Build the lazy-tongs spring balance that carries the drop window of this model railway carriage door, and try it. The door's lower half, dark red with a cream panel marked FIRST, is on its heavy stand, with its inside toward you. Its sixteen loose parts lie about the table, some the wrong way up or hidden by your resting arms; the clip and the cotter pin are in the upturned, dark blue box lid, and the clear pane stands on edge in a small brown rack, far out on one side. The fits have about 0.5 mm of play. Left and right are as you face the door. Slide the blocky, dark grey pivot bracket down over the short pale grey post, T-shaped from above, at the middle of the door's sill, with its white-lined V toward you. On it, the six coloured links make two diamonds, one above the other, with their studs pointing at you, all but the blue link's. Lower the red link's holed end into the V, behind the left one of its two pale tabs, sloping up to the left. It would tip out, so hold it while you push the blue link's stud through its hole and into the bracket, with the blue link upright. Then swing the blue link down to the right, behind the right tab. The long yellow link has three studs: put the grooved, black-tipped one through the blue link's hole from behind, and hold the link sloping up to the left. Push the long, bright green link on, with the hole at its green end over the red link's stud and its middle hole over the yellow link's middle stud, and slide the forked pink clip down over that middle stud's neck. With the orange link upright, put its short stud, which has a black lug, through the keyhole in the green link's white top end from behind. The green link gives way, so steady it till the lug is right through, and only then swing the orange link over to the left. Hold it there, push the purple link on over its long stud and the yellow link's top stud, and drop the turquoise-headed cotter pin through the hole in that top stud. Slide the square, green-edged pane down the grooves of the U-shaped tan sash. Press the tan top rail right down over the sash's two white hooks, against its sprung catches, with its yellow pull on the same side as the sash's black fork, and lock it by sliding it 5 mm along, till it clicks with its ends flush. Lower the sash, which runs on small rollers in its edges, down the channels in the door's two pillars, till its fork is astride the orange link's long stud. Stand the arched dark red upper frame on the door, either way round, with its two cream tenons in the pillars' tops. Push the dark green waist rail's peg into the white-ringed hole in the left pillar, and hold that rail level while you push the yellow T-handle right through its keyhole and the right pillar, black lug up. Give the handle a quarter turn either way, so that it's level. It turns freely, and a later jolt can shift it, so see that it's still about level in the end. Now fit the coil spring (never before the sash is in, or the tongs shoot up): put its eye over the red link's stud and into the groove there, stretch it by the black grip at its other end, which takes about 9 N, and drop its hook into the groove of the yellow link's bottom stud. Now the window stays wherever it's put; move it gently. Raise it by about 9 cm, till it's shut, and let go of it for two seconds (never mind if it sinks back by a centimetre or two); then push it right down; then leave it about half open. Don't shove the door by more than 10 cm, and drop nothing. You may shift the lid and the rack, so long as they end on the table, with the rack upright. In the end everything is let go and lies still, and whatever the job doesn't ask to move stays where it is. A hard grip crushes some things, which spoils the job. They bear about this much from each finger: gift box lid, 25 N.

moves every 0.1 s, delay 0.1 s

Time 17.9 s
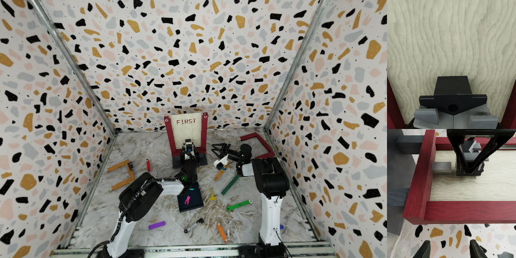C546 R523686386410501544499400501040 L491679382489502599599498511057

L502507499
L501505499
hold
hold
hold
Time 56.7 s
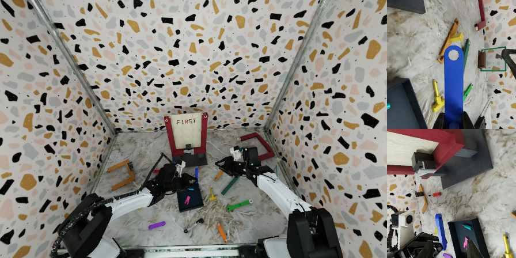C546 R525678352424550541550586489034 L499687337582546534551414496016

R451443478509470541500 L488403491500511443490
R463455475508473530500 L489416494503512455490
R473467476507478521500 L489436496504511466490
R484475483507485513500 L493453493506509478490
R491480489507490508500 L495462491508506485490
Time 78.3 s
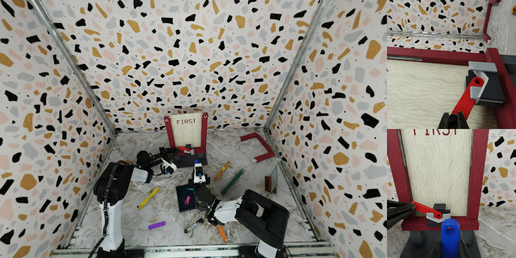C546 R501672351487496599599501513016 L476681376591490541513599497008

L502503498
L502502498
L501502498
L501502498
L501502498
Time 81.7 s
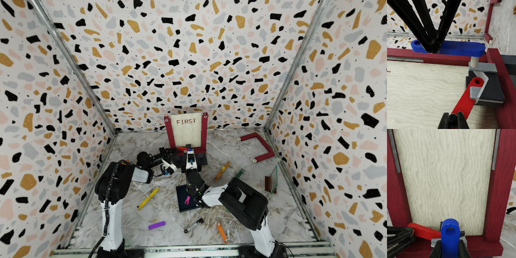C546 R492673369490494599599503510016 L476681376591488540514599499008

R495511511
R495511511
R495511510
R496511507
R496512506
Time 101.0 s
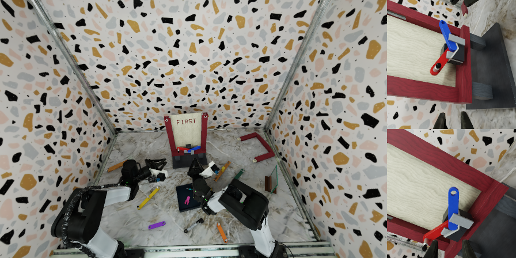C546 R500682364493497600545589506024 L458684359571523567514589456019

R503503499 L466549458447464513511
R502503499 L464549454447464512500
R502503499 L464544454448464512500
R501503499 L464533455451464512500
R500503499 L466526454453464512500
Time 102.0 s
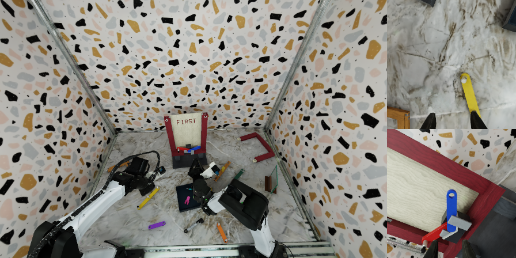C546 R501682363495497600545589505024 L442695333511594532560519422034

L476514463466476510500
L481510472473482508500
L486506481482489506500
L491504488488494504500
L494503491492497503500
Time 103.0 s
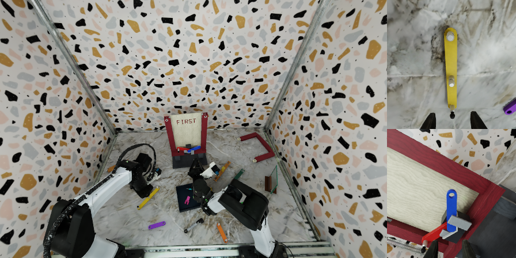C546 R501682363495497600545589505024 L437699324499600498578500437034

L498501498
hold
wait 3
L501506503501500500500
L501512506502500500500
L501524506503500500500
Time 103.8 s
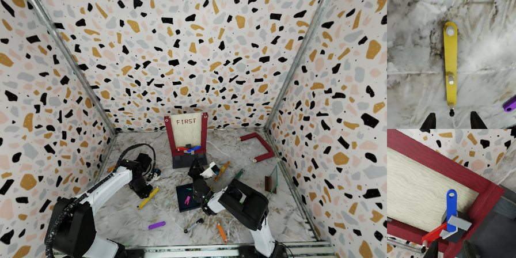C546 R501682363495497600545589505024 L436699324498600495578499438034

L500532505503501499500
L500529503
L500525504
L501521505503501499500
L500521502
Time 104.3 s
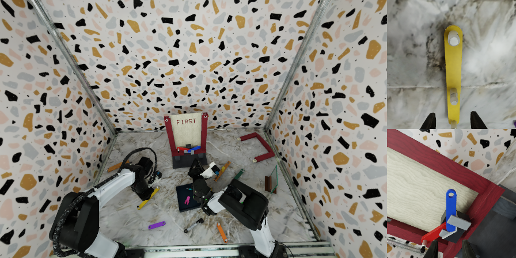C546 R501682363495497600545589505024 L436708324498600496578499438034

L500519500
L500516499
L500514499
L500514498500501500500
L500514498
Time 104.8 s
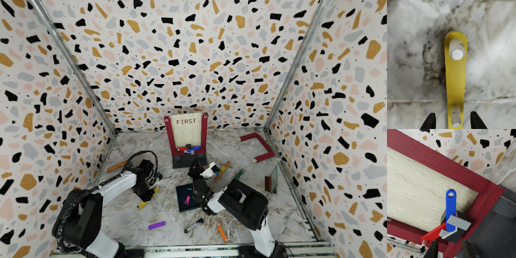C546 R501682363495497600545589505024 L436713324498600497578500438034

L500511498
L499510497
L499510497
L499509496
L499508497
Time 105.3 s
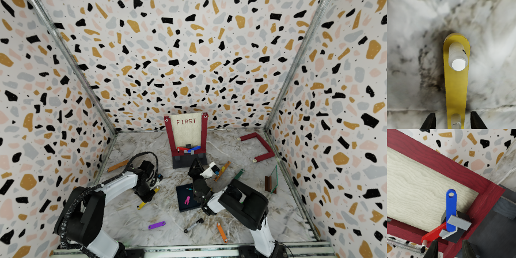C546 R501682363495497600545589505024 L436716324498600496578500438034

L499506497
L500505497
L499505497
L499505496
L500504497
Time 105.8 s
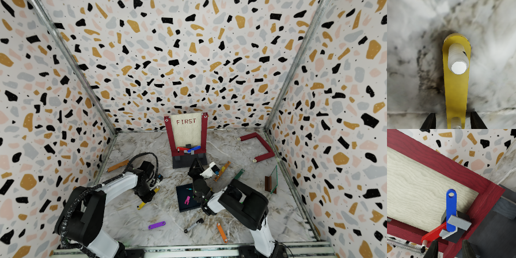C546 R501682363495497600545589505024 L435717324498600497578500438034

L500503498
L500503497
L500503497499500500473
L500502497499500500473
L499502497499500500486
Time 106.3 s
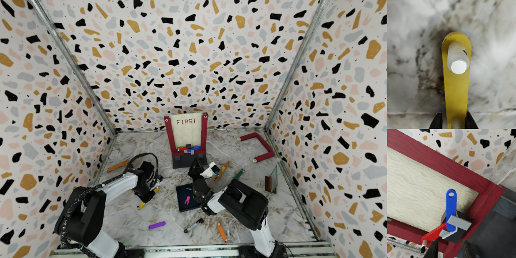C546 R501682363495497600545589505024 L435717324497600497578500437019

L500502497499500500492
L500502497499500500492
L500502497499500500492
L500502497
L500502497
L500502497
L500502497
L500502496
L500502497
L500502496
L500502497
R497501499499490497500 L500498495498500500490
R495501499498479494500 L500493493497500501490
R498504495495465489515 L501481494
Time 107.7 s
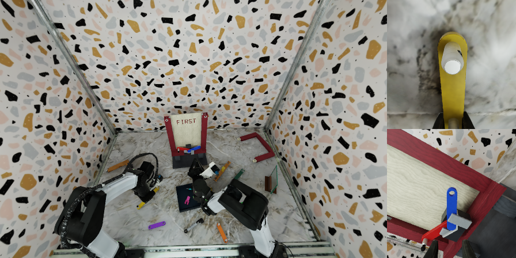C546 R500683363491498600546588506024 L435717324497600497578500437016

R504501492494455487515 L502468495499499500490
R507495487494448489509 L511455506506493496490
R505496482494443491500 L520445517514488492490
R506499480493443494500 L536443529524481485490
R507500478493445497500 L549446536530476479490
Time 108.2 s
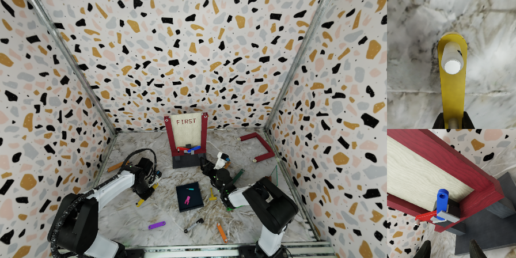C546 R510684366449510585552583521039 L437707326499600503581502442016

R505498481495455499500 L556448541535473475490
R502490486499465502500 L558448547538470472490
R496489488501478502500 L557447548540469472490
R494494490501487501500 L554443551542468471490
R495499492500493500500 L553438552544467471490
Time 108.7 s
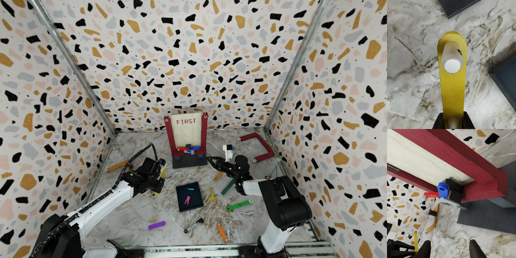C546 R516684365420515558541584534039 L456692337515589542594500467016

R497497495501496500500 L550433552545467469490
R498496498502497500500 L549429551546466468490
R499495499502498501500 L547430549545466468490
R499494499502498501500 L545433545544467468490
R499494499 L544427543545467467490
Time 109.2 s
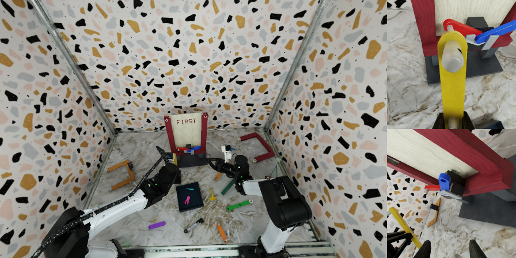C546 R515684364418516555540585535039 L476680351514556581599485494016

R499495500 L543422541544469466490
R500495500 L542421536543471466490
R500496501 L533434527534478471490
R500497500 L525449518526483478490
R500497501 L511460509517489484490
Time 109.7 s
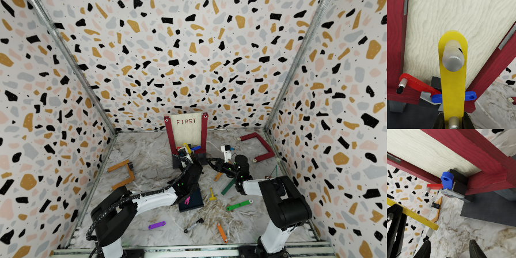C546 R515684363417516553539585536039 L495668365497517599592461510016

R500497501 L505467504512493488490
R500498501 L502473500509496491490
R500498500 L503477499507498493490
L505480499506499494490
L506482499505500494490
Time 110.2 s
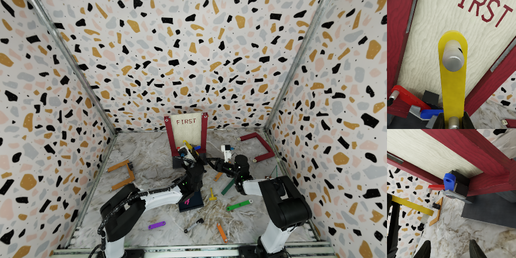C546 R515683364417515553539585537039 L496663367490507599588453513016

L505485499504501495490
L504491499502501497490
L501496499
L501498500
hold
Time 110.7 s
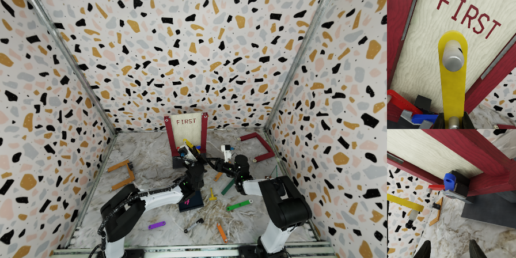C546 R515683364417515553539585537039 L497659366490504599585449511016

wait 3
L498500505
L497501511
L496502517
L497505521
L496510522
L497512519
L499512515498501502490
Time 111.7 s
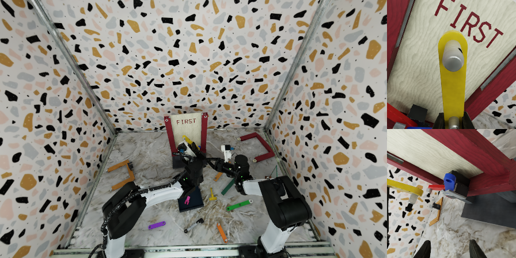C546 R515683364417515553539585537039 L496658371489503599584447511016

L500509513
L499509513
L498510511498500503490
L498511511498500503490
L498511511498500503490
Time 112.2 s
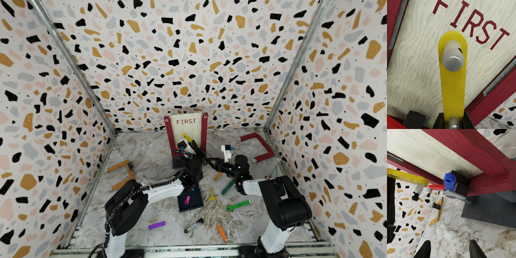C546 R515683364417515553539585537039 L496658375489503599584447510016

L499511509498501503490
L498509508498501503490
L498509506498501503490
L499509505498501502490
L498509505
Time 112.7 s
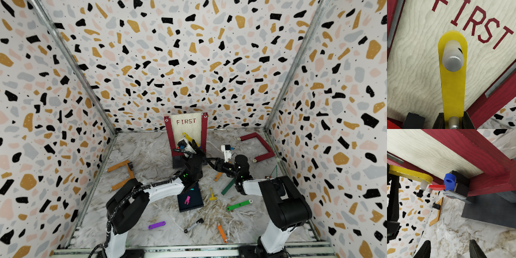C546 R515683364417515553539585537039 L496658376489503599584447510016

L498509505
L498508504
L500506502
L501504500
L500502500
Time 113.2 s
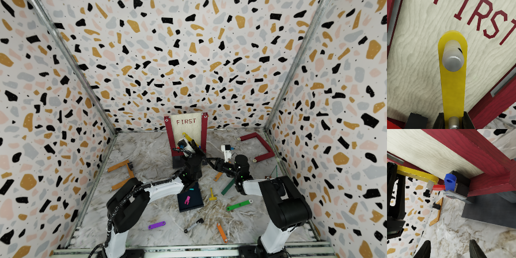C546 R515683364417515553539585537039 L495660377490504599585449511016

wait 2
L499500502
L499500505
L499500510
L499499515
L498497518
L498497519501501500490
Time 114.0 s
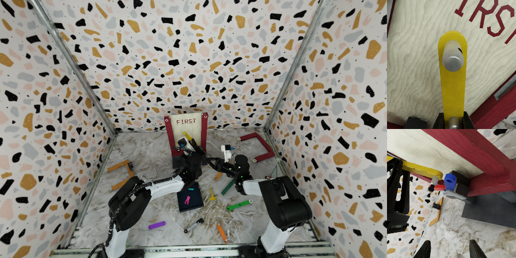C546 R515683364417515553539585537039 L495661381490504599585449511016

L499498518
L500499518
L502500515
L503501512
L505504507
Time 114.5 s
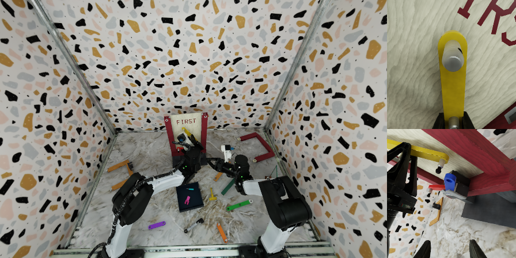C546 R515683363417515553539585537039 L494661388490504599585448510016

L507506503500502501490
L506504502
L506503501
L506502500
L506501500
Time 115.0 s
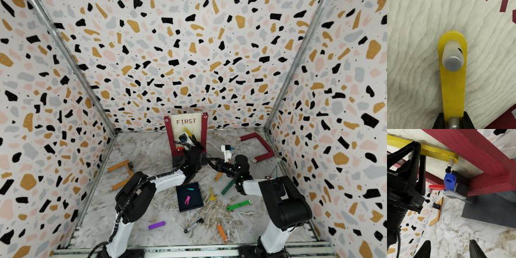C546 R515683363417515553539585537039 L496665389491505599586449510016

L506501499
L506499498
L505496498503500498490
L504494497503500498490
L503493497503500498490
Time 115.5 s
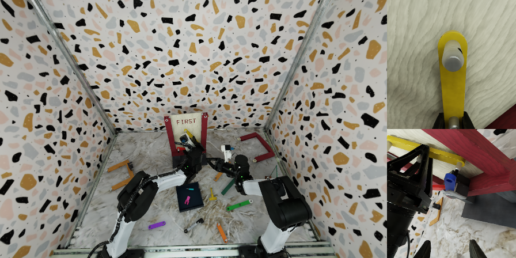C546 R515683363417515553539585537039 L496668390491506599586451511016

L503492497503500498490
L503492497503500498490
L503493497503500498490
L503494497
L503496498
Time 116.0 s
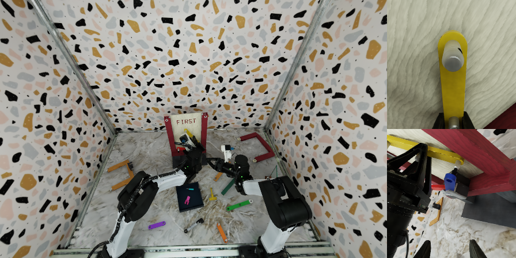C546 R515683363417515553539585537039 L497666389492505600586449509016

L501498499
hold
hold
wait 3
L498500500499498500490
hold
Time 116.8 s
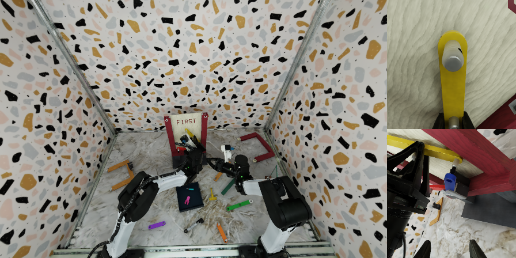C546 R515683363417515553539585537039 L497666389492503600585449508016

hold
hold
L501502499
L501502499
hold
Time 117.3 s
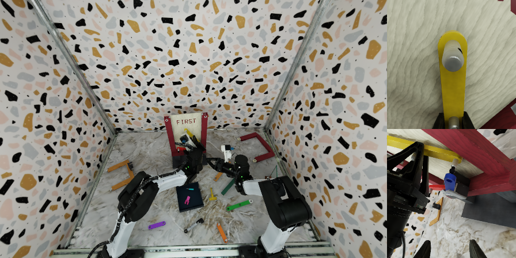C546 R515683363417515553539585537039 L497665389490504599585449510016

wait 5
L500499499
hold
hold
hold
L499499499
hold
L500499498
hold
hold
hold
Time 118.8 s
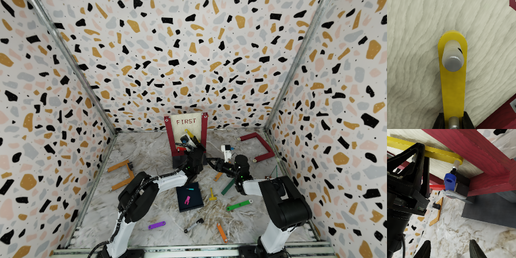C546 R515683363417515553539585537039 L498666388491504599585449510016

hold
hold
hold
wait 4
L499498500
L499497500
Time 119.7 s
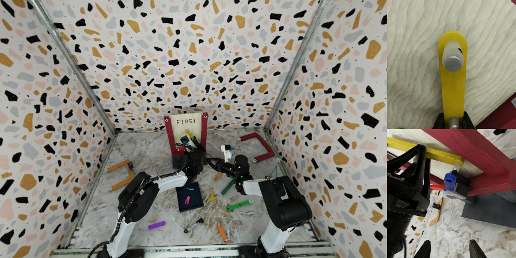C546 R515683363417515553539585537039 L497667388491505599585449510016

L499497500
L499497500
L499497500
L499497500
L499497500
L500497500
L500497500
L499497500
L500498500
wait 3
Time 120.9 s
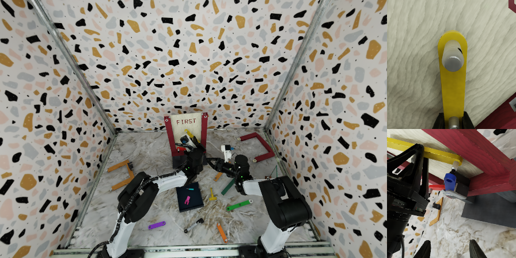C546 R515683363417515553539585537039 L497666388491504599585449510016

hold
hold
hold
L500500500
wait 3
L500500499
hold
hold
L500500498
L500500498
L500500498
L500499498
L501499498
L501499497
L501500498
L501500498
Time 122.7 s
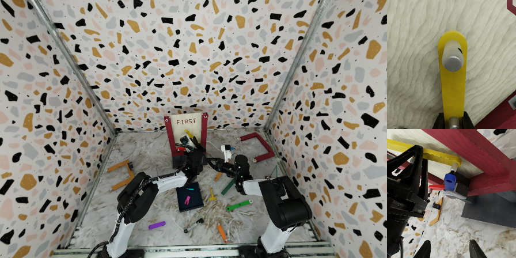C546 R515683363417515553539585537039 L497666387490504599585449510016

L501500497
L501500496
L501500495
L502499495
L502499494
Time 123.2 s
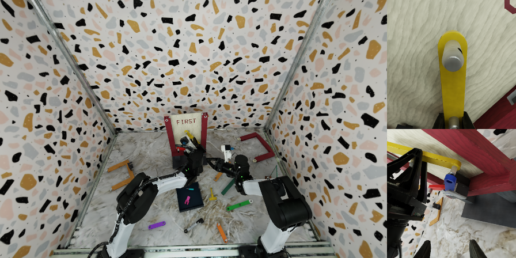C546 R515683363417515553539585537039 L497666386490505599585449511016

L502499493
L502500493
L502499493
L501500494
L501500495
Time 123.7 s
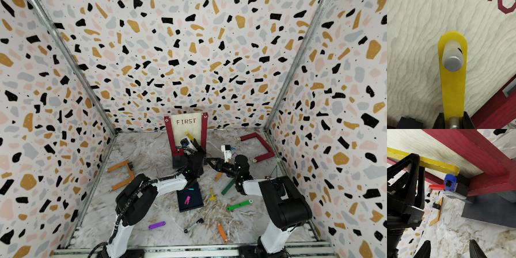C546 R515683363417515553539585537039 L498666383490505599586449511016

L501500496
L501499498
hold
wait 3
L498501500501500493490
L495502500502500486490
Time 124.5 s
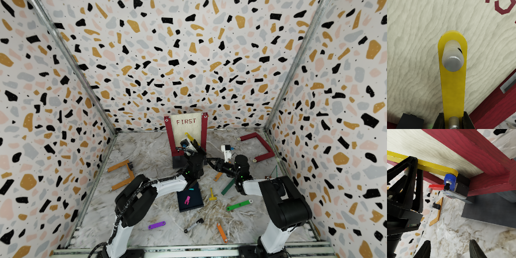C546 R515683363417515553539585537039 L498666382490504599585449511016

L492505500503500476490
L489507501504500469490
L488510502505501464490
L489512502505501462490
L491513502505502461490
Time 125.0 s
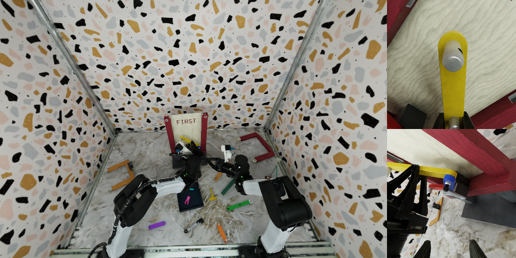C546 R515683363417515553539585537039 L494668381489503599567426509016

L493514502505503461490
L495516502505503462490
L497519503504503464490
L499519503503503472490
L502520504502503479490
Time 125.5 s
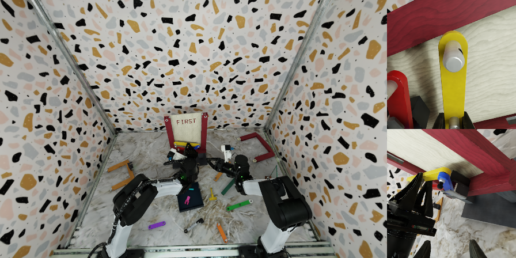C546 R515683363417515553539585537039 L489671380489501599529404504016

L504518504501504487490
L505517505500504493490
L506516504500504496490
L506515505499504498490
L506515505499504499490
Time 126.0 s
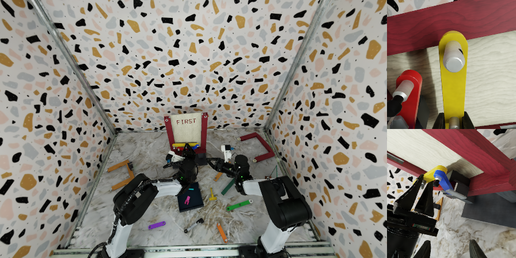C546 R515683363417515553539585537039 L487672380488500599516401502016

L507515505499504499490
L506513504499503500490
L504509502
L501504502
hold
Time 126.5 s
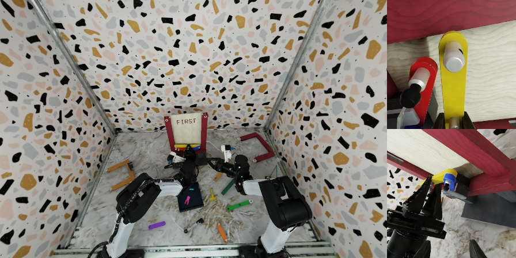C546 R515683363417515553539585537039 L489676381493501600514401502016

hold
hold
hold
L499499500500499501514
L499499500500499501507
hold
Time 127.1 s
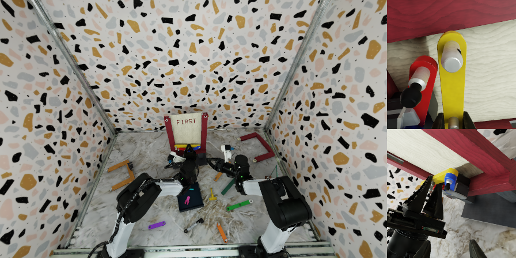C546 R515683363417515553539585537039 L490676381493501600514401502021

hold
L498502499
L498502499
L499502499
L499502500
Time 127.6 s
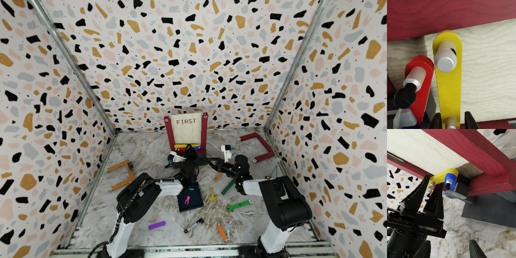C546 R515683363417515553539585537039 L490676381493501600514401502023

L499502500
L499502500
L499502499
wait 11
R506510493490504498500 L502500496
R512520486480507497500 L503500492500501499500
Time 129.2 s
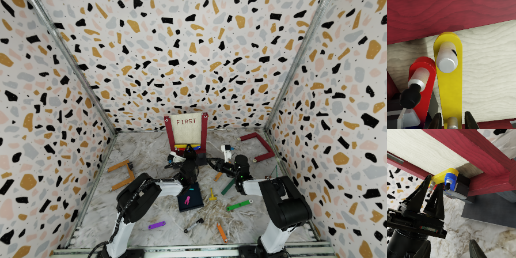C546 R515683363417515553539585536039 L489676381492501600515401502023

R523527471466513495500 L502499483
R532532461455517494500 L503497476
R539534453449521492495 L504496465
R542538448445523491495 L505496457
R543542443442523490500 L505492459
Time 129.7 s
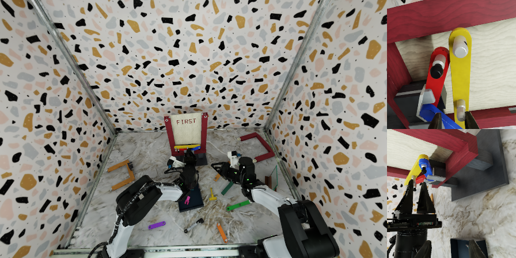C546 R524686352427539556546589498036 L490679373493502600516401503023

R543541441442523490500 L504489463
R543532443444523490500 L500482479503498496500
R542525442446523490500 L497479491503498495500
R541522440447522489500 L497479498503498495500
R541519439447521488500 L498482499502499496500
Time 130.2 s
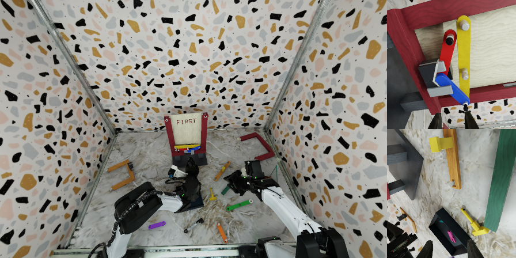C546 R540695335448577538545562436035 L492681362494503600518402504023

R539518441449520488500 L498483499502499496500
R538519443450519489500 L498483500502500496500
R531516453459515491500 L499486500502500497500
R525511464468512493500 L500493500
R514505475479507495500
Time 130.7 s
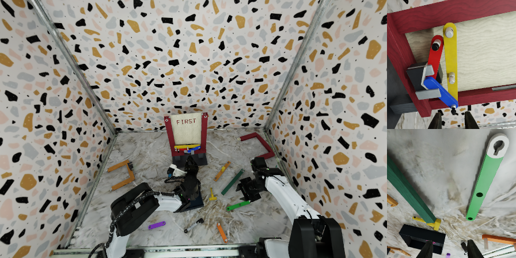C546 R553700321463593504531516406035 L491676362493501600515401502023

R507501483486504497500 L501502500
R503500488490502498500 L501502500
R502499491492501499500
R502500492493501499500
R502500492493501499500
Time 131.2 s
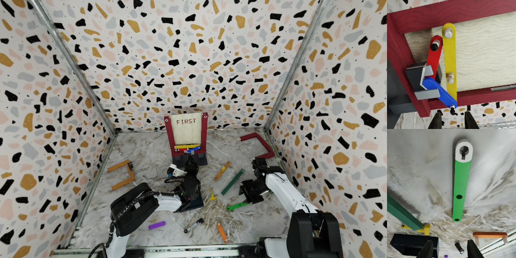C546 R556701317466594496528506404035 L491676362493501600515401502023

R502500493494501499500
R501500495496501499500
R501500497
hold
hold
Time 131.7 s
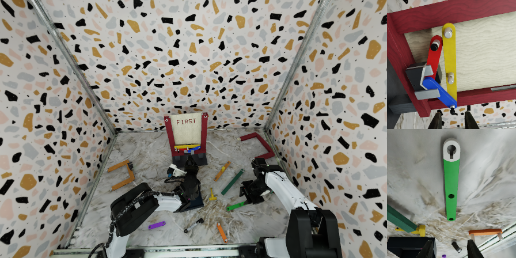C546 R556701315467594491527501404035 L491676362493501600515401502023

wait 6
R498506503502500500500
R496512504503499500500
R494524504503499500500
R492532501
R492529500502500501500
